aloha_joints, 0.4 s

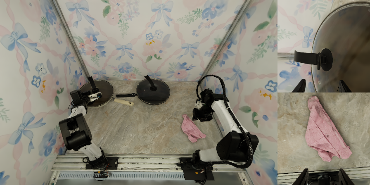R joints -7 83 74 -81 0 0, 240 -334 155, 0 -1 -100, -12 -99 1, 49. L joints 27 95 57 9 27 88, 452 447 158, 89 -7 -45, -45 -26 -86, 53. Camera -118 78 882, 63 -1 -77, 1 -100 1
[0.478, 1.659, 0.990, 0.152, 0.478, 1.540, 0.58, -0.119, 1.456, 1.299, -1.410, 0.005, 0.007, 0.53]

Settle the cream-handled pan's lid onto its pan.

[0.441, 1.770, 1.127, 0.110, 0.466, 1.549, 0.59, -0.119, 1.456, 1.299, -1.410, 0.005, 0.007, 0.54]
